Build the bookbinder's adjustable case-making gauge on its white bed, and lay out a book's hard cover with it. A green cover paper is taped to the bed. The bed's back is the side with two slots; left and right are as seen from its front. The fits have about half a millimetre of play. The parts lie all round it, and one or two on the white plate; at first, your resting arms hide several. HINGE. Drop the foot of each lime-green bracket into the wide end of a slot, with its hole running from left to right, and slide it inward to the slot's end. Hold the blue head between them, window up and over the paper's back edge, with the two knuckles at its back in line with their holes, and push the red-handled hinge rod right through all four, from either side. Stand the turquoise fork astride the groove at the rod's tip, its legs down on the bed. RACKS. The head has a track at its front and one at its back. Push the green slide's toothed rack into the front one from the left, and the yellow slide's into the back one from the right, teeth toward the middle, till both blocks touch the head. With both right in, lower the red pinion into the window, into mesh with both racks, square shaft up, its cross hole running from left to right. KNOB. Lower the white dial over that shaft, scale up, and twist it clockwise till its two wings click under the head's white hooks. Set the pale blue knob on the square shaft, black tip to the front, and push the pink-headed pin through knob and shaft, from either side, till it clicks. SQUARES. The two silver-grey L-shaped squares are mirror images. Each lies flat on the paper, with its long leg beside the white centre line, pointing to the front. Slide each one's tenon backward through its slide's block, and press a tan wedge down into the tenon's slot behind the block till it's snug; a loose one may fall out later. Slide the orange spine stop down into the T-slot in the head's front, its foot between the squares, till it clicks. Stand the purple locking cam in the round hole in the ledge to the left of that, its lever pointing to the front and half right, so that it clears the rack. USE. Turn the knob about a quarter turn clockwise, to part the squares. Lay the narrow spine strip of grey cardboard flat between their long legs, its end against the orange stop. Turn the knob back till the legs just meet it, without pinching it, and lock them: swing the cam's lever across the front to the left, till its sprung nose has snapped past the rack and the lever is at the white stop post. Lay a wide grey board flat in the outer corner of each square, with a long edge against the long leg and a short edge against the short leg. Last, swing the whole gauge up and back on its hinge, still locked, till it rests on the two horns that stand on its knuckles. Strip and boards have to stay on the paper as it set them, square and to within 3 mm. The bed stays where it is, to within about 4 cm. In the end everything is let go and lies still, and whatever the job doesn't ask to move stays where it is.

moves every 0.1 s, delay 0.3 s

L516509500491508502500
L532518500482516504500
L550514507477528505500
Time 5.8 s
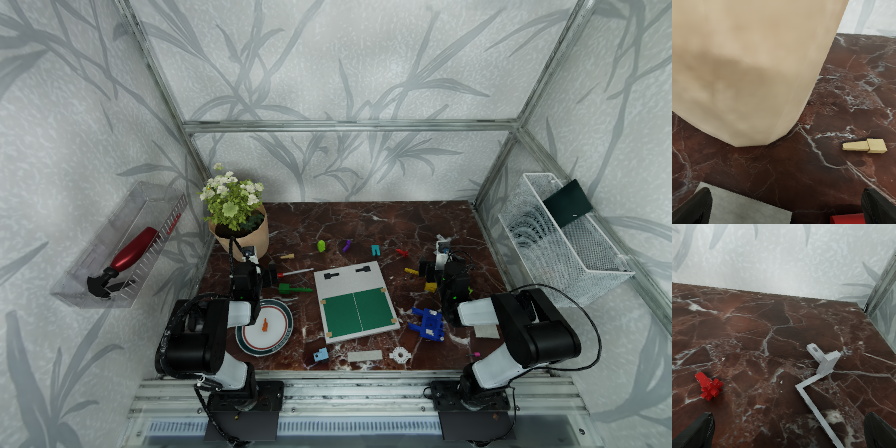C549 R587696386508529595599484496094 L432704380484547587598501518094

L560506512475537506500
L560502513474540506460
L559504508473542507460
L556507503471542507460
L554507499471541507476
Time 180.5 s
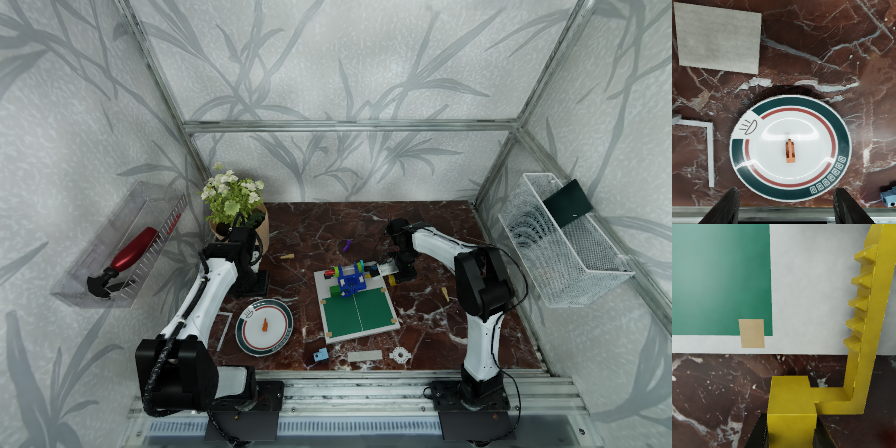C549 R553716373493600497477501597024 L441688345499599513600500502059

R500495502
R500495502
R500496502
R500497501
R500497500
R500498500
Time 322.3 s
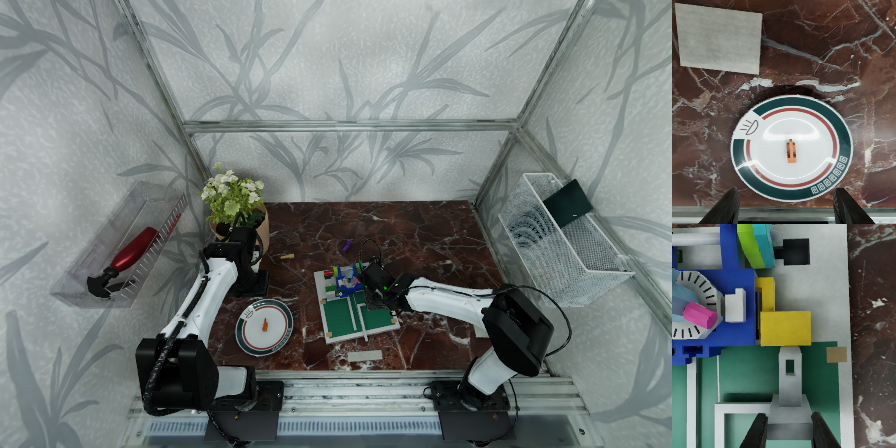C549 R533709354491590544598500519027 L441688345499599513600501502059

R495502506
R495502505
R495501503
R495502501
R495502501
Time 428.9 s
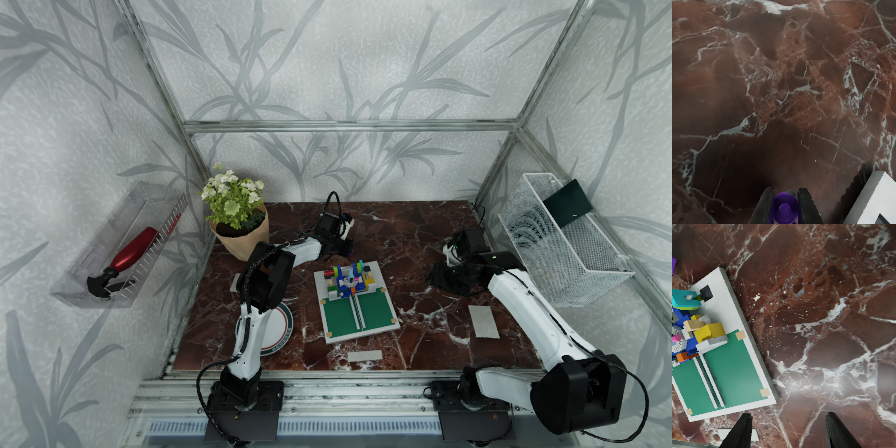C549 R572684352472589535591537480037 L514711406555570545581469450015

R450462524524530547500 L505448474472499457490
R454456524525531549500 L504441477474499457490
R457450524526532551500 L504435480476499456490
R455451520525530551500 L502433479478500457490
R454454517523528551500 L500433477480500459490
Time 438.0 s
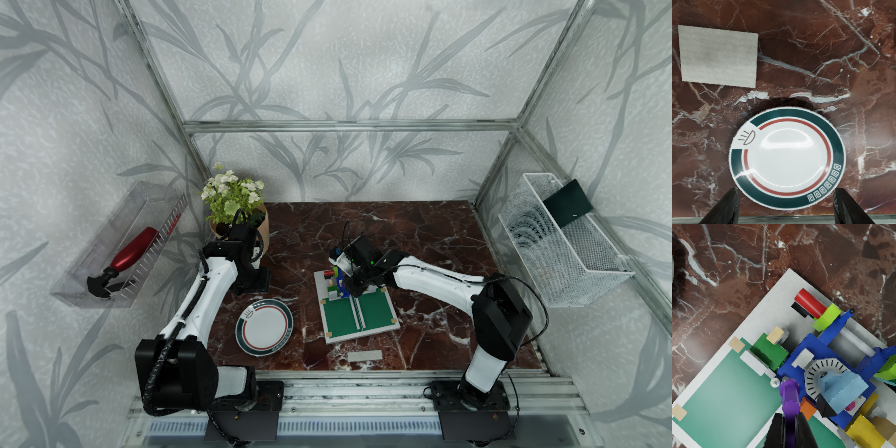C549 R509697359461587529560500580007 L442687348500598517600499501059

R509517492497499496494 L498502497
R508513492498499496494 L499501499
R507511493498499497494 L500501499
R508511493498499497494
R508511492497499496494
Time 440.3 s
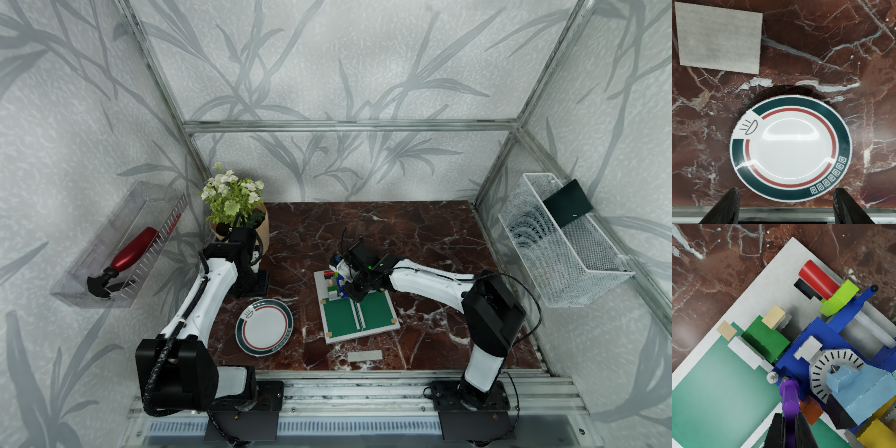C549 R511703358464590526559500581007 L441688345499599513600501503059

R498507501499500499494
R498508501
R499509501499500499494
R498508501499500499494
R498505501
R498504502
R498504501
R498504501
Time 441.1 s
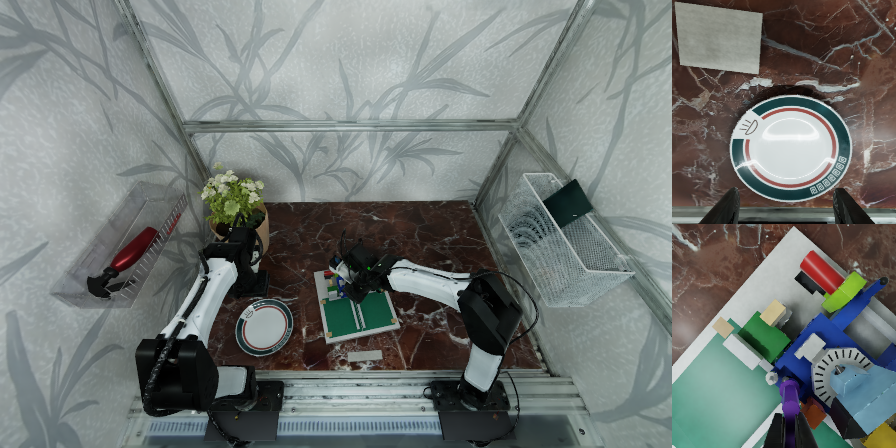C549 R511706357466591524559500581007 L441688345499599513600501503059

R498504501
R498504501
R498504501
R498504501
R499503501
R501502500
R501495499
R501495499
R501496499
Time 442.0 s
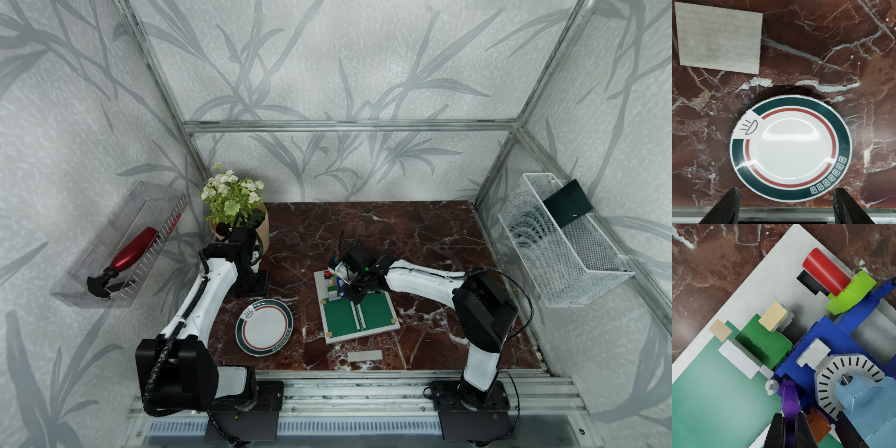C549 R511708358466591524558501581007 L441688345499599513600501503059

R500497500501500501494
R500499500502499503494
R502501499501499502494
R504503498
R504503499
R503503498
R503503498
R503503498
R503503498
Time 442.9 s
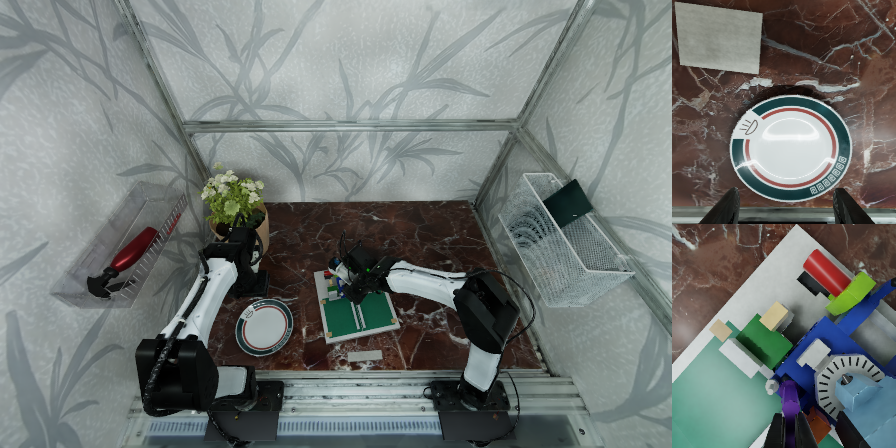C549 R511708358465590525558500582007 L441688345499599513600501503059

R503503498
R503503498
R503503498
R503502498
R503502498
R502502498
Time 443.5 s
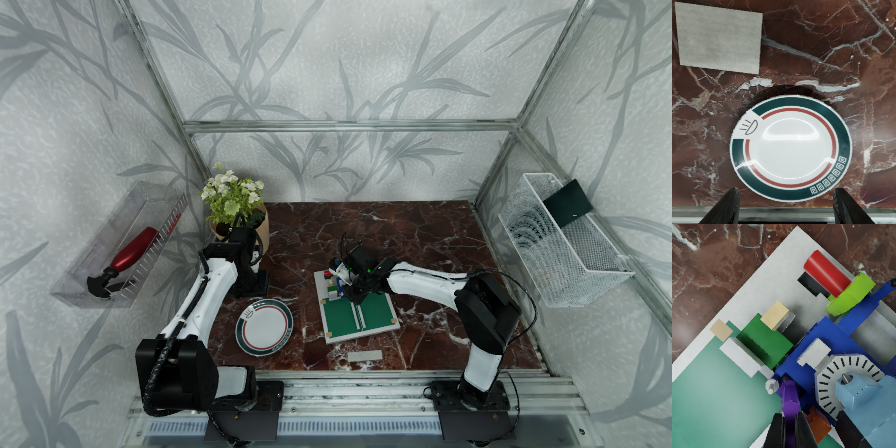C549 R511708358464590525557500582007 L441688345499599513600501503059

R502502498
R502502498
R502502498
R502502498
R502502499
R502502499
R502502499
R501502499
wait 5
R501501500500500499514
R501501500500500499511
R501501500500500500508
R498499503
R498499502
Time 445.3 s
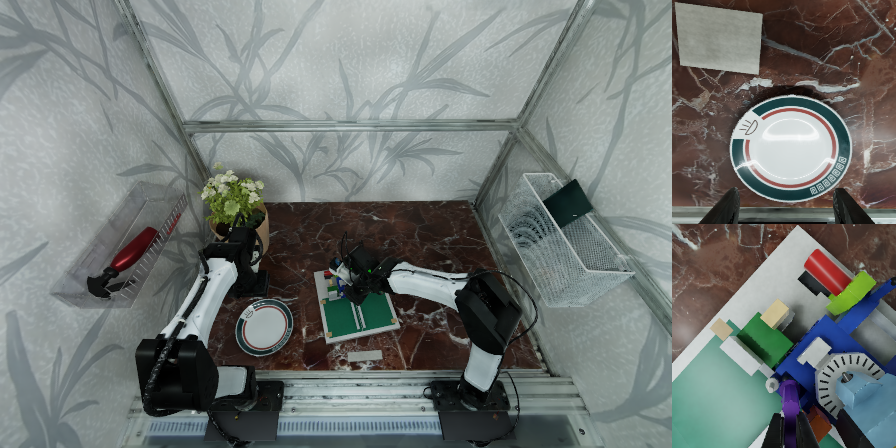C549 R511708357464590523557502582018 L441688345499599514600501503059

R498499502
R498499502
R498499502
R498499502
R499499502
R499499502
R499499502
hold
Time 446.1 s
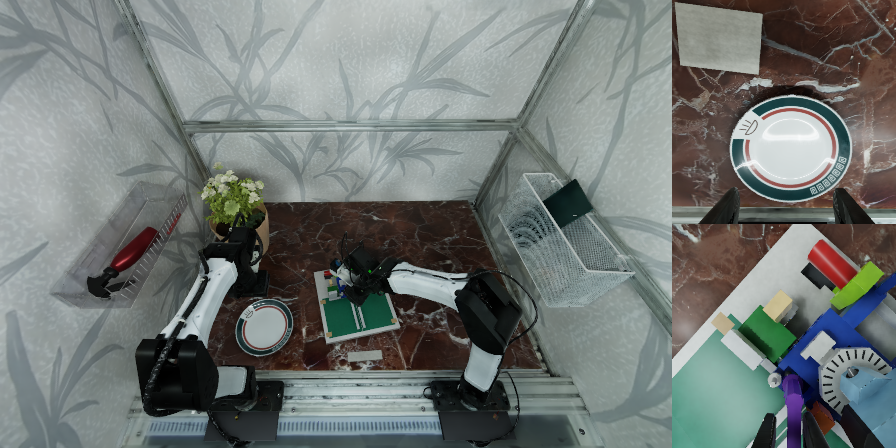C549 R511708357464590523557502582017 L441688345499599514600501503059

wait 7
R502497499500500499500 L500500500500499500500
R504494497 L499500500500497500500
R507489495498500498500 L512499503499494500500
R510484492498500498500 L525498507499492500500
R515475489497502497500 L546496513499493500500
R518467487497504497500 L558492518499492500500
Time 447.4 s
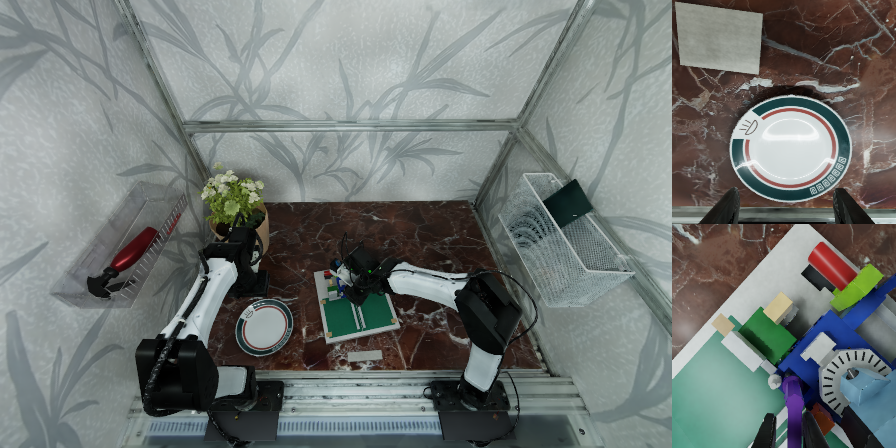C549 R511708357464590524557501582017 L441688345499599513600501505059

R534459487496510499500 L564490520499492501472
R548453489496517500500 L564490519498492502472
R565459490495524499500 L561491516497492503484
R574470487493528497500 L560491514496493503500
R577481483490530495540 L558491513495493504500
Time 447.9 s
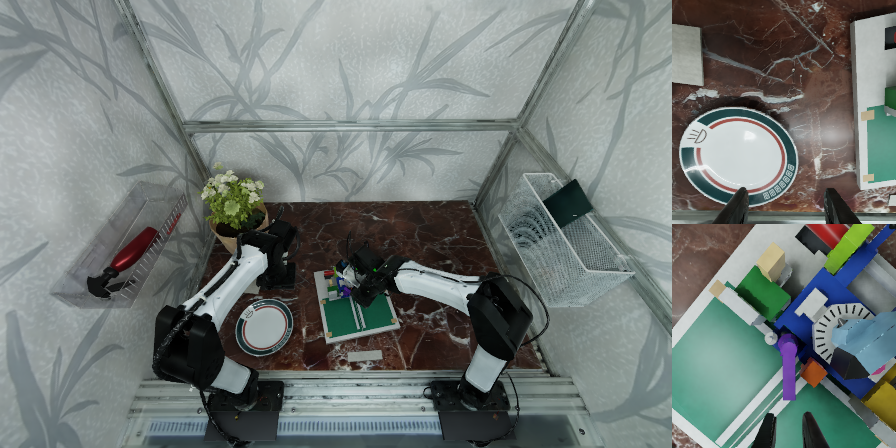C549 R522702353470593521562502578017 L466688352499599511600500504032

R578484482489532495540 L558492512495494505500
R576483482490532495525 L559494514496494505500
R576482482490531495500 L560496515497495505500
R574482483491529495500 L553506517499496503500
R573483484492527496500 L545517518500497502500
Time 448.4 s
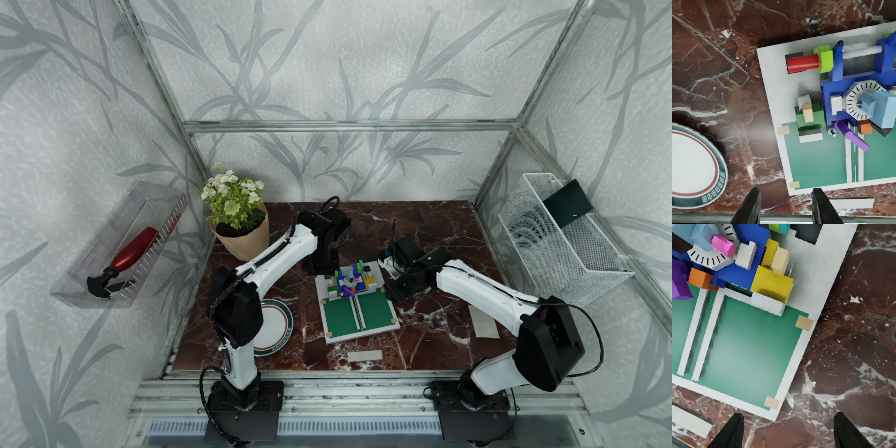C549 R549696351483596521585504552057 L492685360499600508600501505032

R567484486493523496500 L522521510499498503500
R561484488495519497500 L507520506499499503500
R546485492498513499500 L495511501499499503500
R534483497501509500500 L493505499499499503500
R516483500503504500500 L494501500
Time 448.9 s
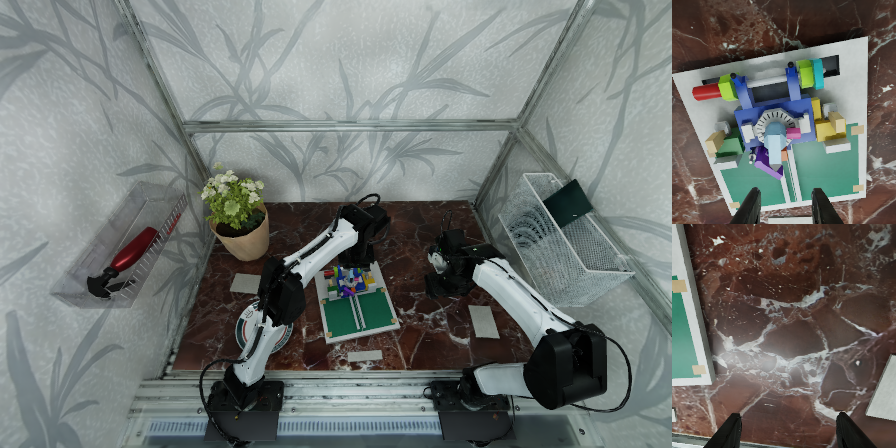C549 R583692348498599514599501510059 L515690367499600508600501505032

R505483501504500500500 L494499501
R499483502504499501500 L494499501
R498482503505499501500 L495499501
R497482503505499501500 L494499501
R497483503505499501500 L494499501
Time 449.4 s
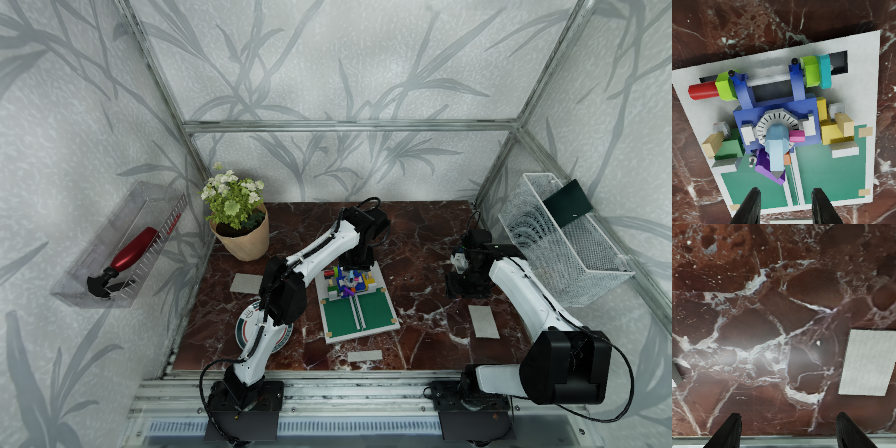C549 R592692346500599511600500501059 L514692367498600507600502505032

R497485502504499501500 L495499501
R498492501 L495499500
R498498499 L496499500
L498499500
hold
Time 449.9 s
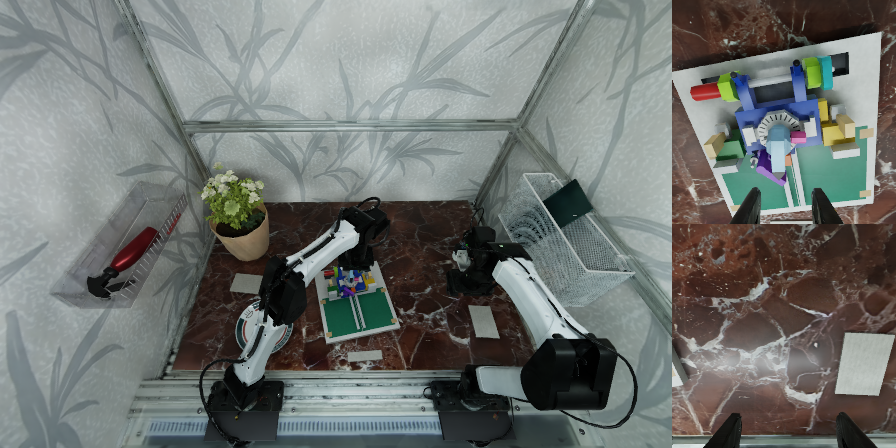C549 R592688347500599515600500501059 L514692367498600508600502505032

hold
hold
hold
hold
L502504503502500499500
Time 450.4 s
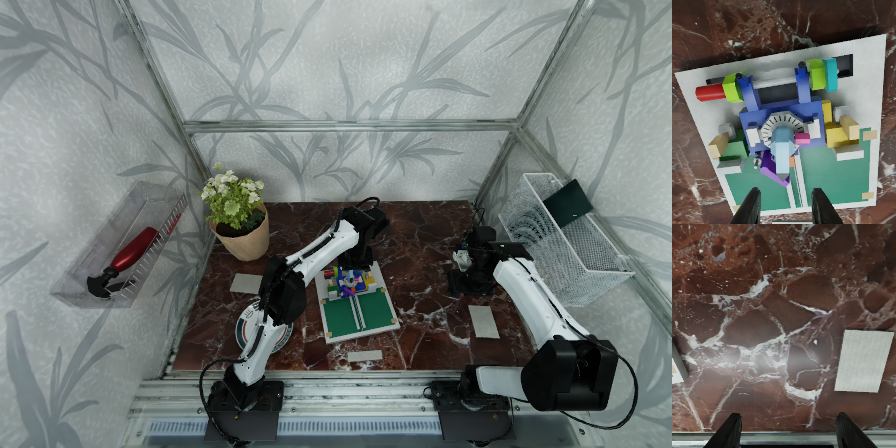C549 R592688347500599515600500501059 L513692367497600508600503506032

L504508506503499498500
L503516506502499498500
L503518508503499498500
L503517507503500498500
L503514506503500498500
L502510505502500498500
L501506503
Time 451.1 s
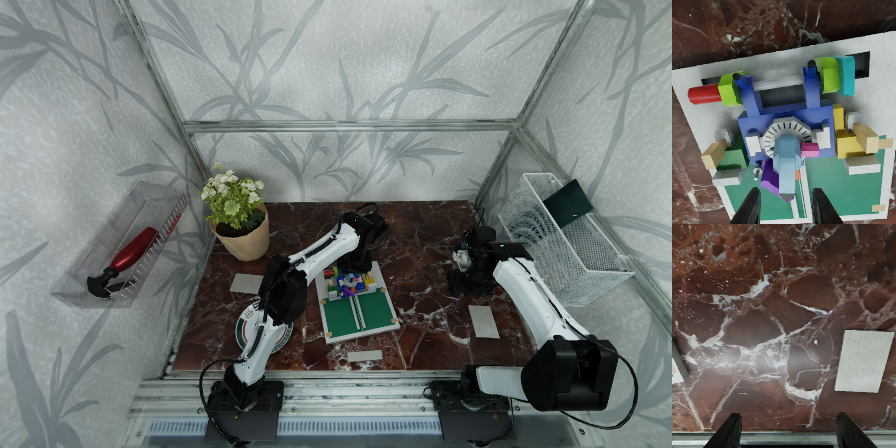C549 R592688347500599515600500501059 L512698367494600506600505506032

L501502503
L502500503
L503495504503500497500
L503495503502501498500
L502495502502501498500
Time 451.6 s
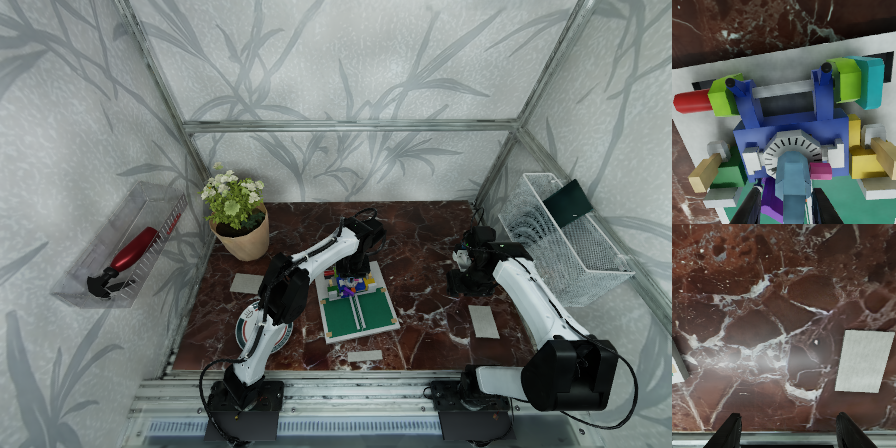C549 R592688347500599515600500501059 L511703367493600505600506507032

L502495502
L502495502
L502495502
L501495501
L501497501
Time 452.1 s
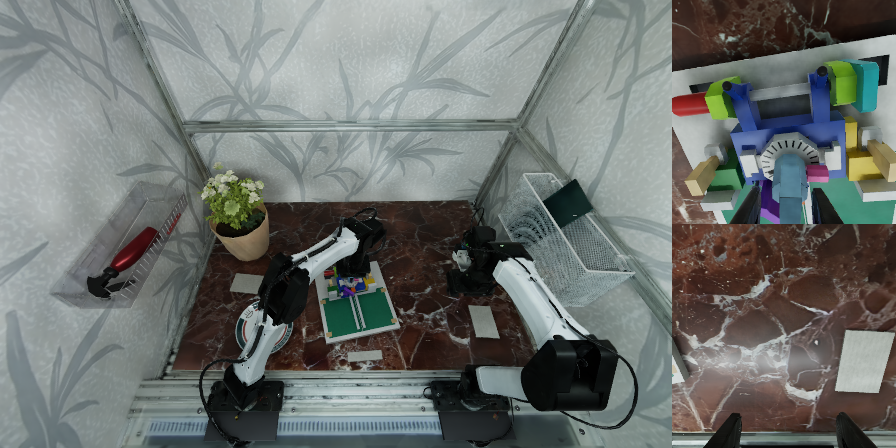C549 R592688347500599515600500501059 L512703368494600506600505507032

hold
hold
hold
L500500500500500500468
L500500500500500500468
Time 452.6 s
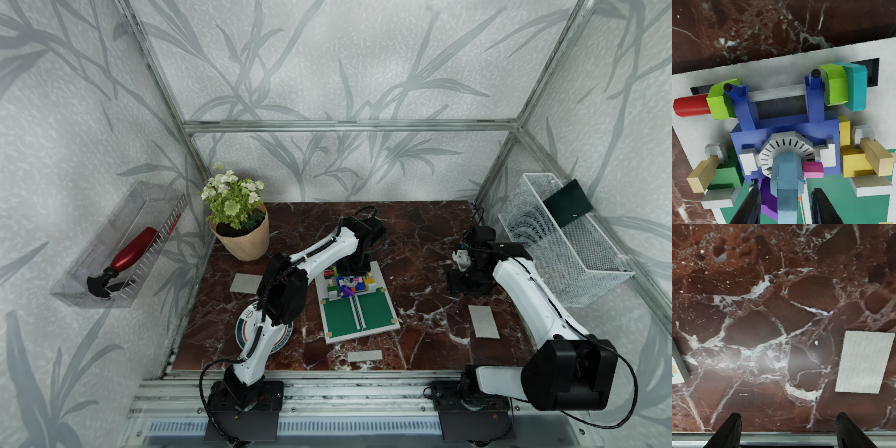C549 R592688347500599515600500501059 L512702368495600507600504507032

L500500500500500500487
L500500500500500500490
L500500500500500500490
L500500500500500500490
hold
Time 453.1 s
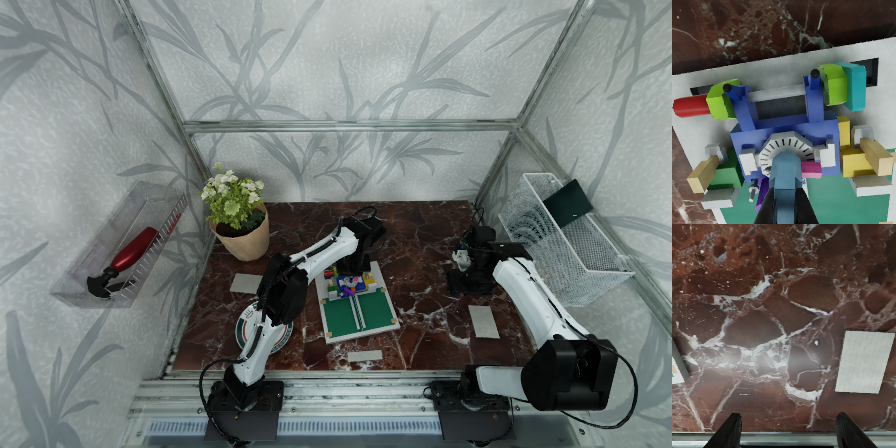C549 R592688347500599515600500501059 L512702368496600507600504506010

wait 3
L502500501500510499490
L504500502501521498490
L503500501501529498490
L503500501501532497490
L503501501501531498490
L502501500500530499490
L502501500500529499490
L502501499500529499490
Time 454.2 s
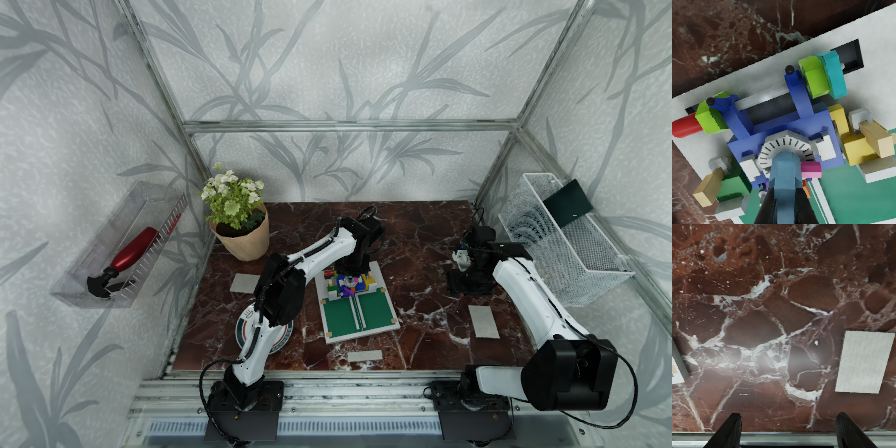C549 R592688347500599515600500501059 L512702368499600508598503481010

L502501499500529499490
L503501499500529499490
L503501499499529499490
L503501499499528499490
L503501499499528499490
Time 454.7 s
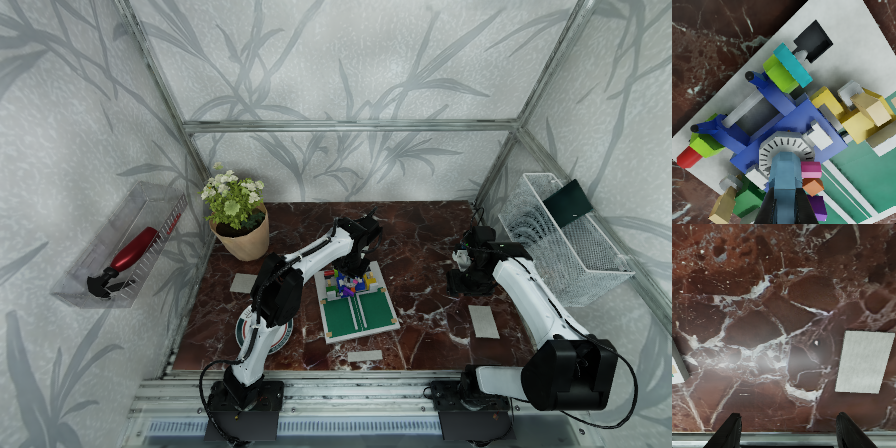C549 R592688347500599515600500501059 L512702368502600508586503449010

L502501499499529499490
L502501499500529499490
L502501499499529499490
L502501498499529500490
L502501498499529500490
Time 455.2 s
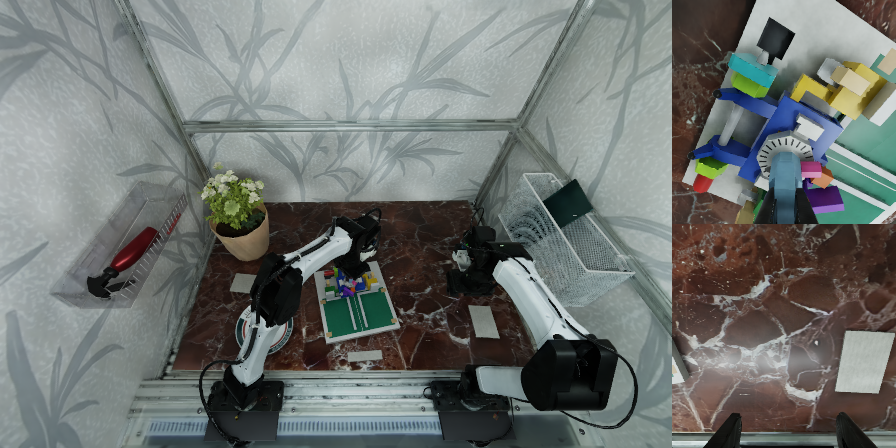C549 R592688347500599515600500501059 L512702368504600507565503424010

L502501498499529500491
L502501498499530500491
L502501498498532500491
L503502498498533500491
L503502499498526499491
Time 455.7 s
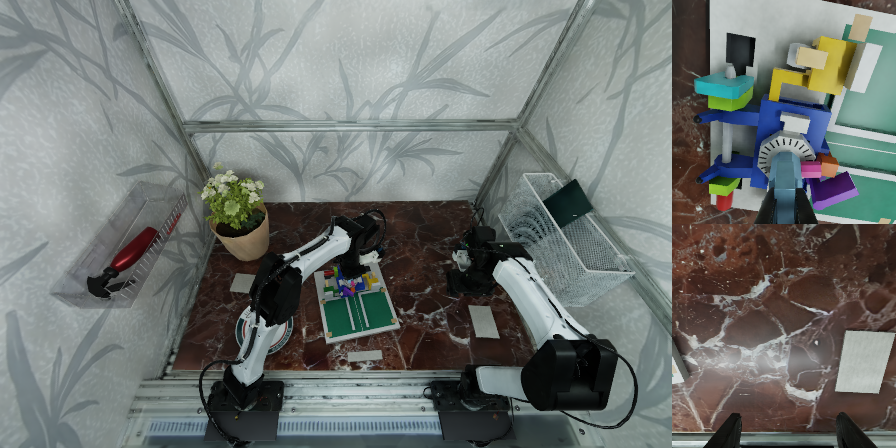C549 R592688347500599515600500501059 L513702368506600506532504405010

L504503500498518499491
L505503501497511499491
L505504501497506499491
L505504500497503499491
L504504500498502498491
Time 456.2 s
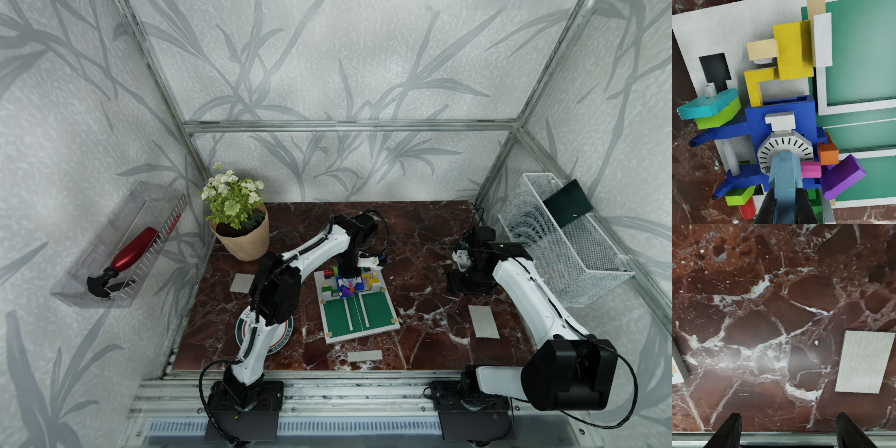C549 R592688347500599515600500501059 L512701368506600504504504400010

L504504500
L505504500
L505503500
L504503500
L504503500
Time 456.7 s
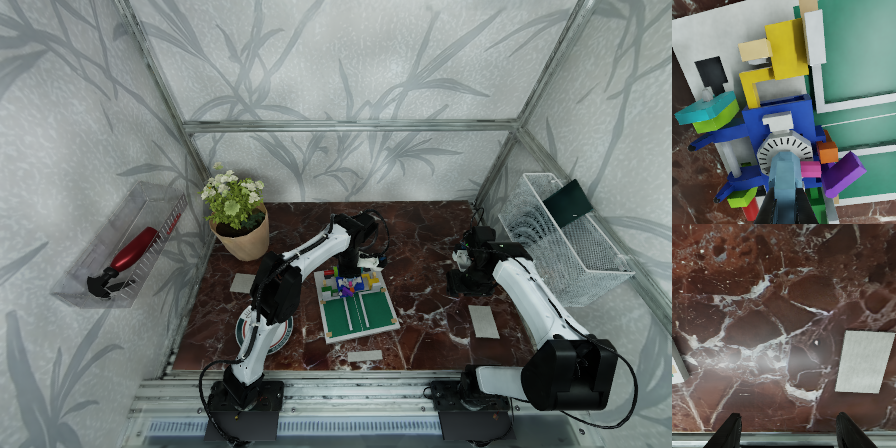C549 R592688347500599515600500501059 L512701368506600503502503400010

L504503500
L504502500
L503502500
L503502500
L502502500
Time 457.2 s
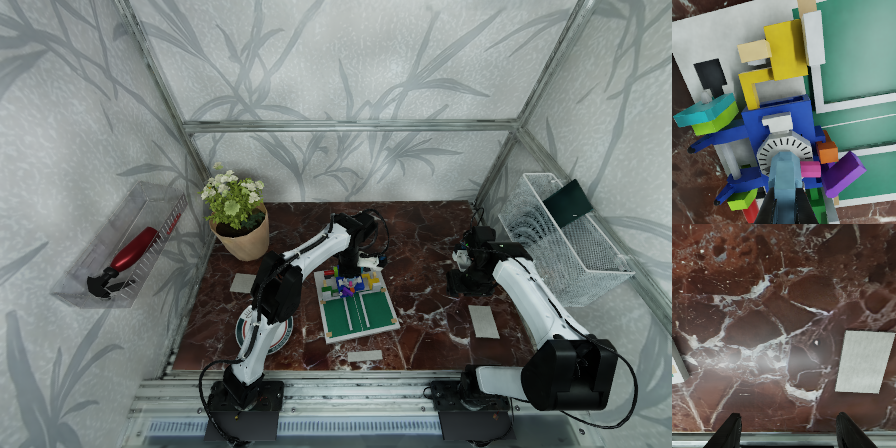C549 R592688347500599515600500501059 L513702368507600502501502400010

L502502500
L502502500
L502502500
L502502500
L502502500
L502501500
L502501500
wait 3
L501501500500499500514
L501501500500499500512
L501501501500500500510
L494500498
L492499497499499504500
L492498496499499504500
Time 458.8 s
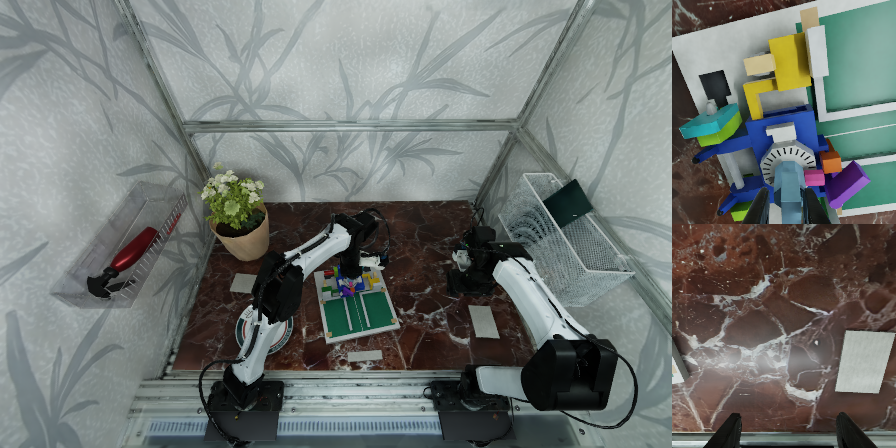C549 R592688347500599515600500501059 L515702369510599502501502400021

L492498496499499504500
L493498498500499503500
L495498499
L497497500
L498498500
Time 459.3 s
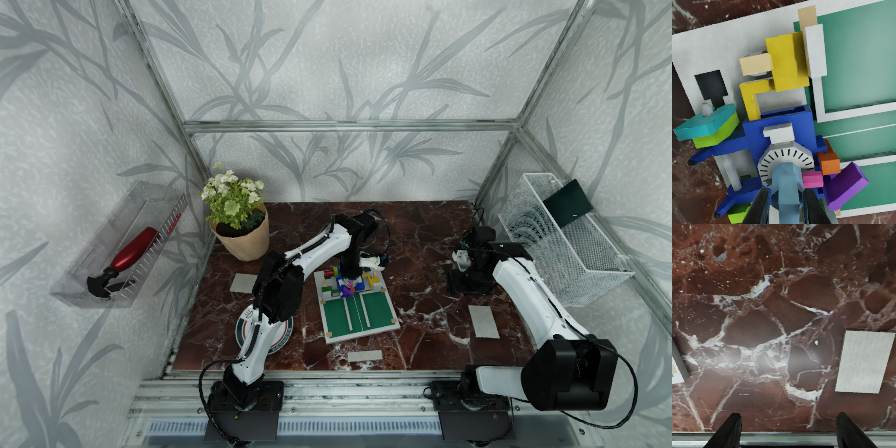C549 R592688347500599515600500501059 L514703369509600501502501400021

L499497500
L500497500
L500497500
L500498500
L500498500
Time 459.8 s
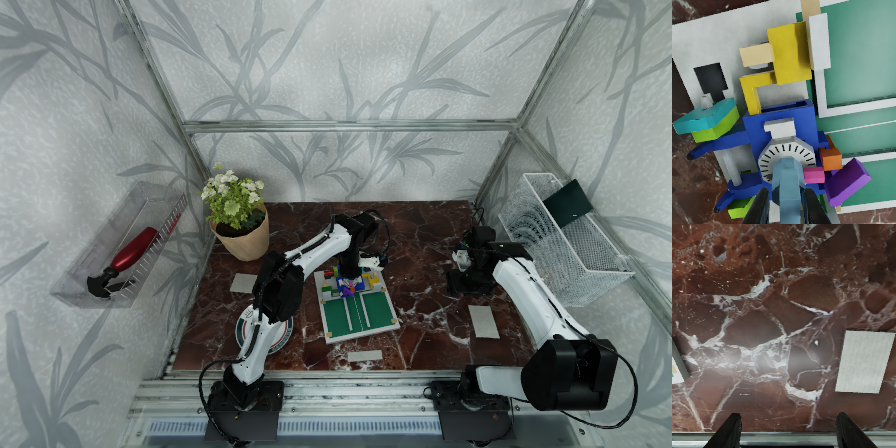C549 R592688347500599515600500501059 L513703369507600502502502400021

L500498499
L500498499
L500498499
L499498499
L500498499
L500498499
L501498500
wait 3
L498496499499501501500
